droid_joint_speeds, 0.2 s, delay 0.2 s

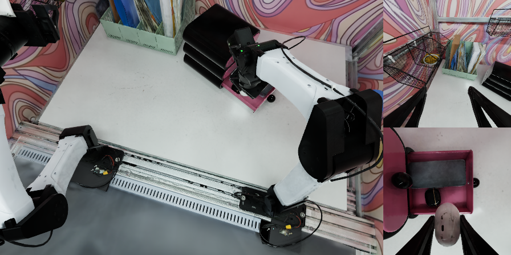R joints 34 101 77 -53 20 60, 343 -143 106, 38 -16 -91, -48 -88 -4, 41. L joints 26 35 68 -50 11 3, 198 362 387, 93 23 -27, 24 -97 0, 72. Camera -96 -66 696, 38 10 -92, 28 -96 0

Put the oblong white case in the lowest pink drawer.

[-0.02, 0.07, -0.15, 0.24, 0.00, -0.04, 0.82, 0.00, 0.00, 0.00, 0.00, 0.00, 0.00, 0.25]
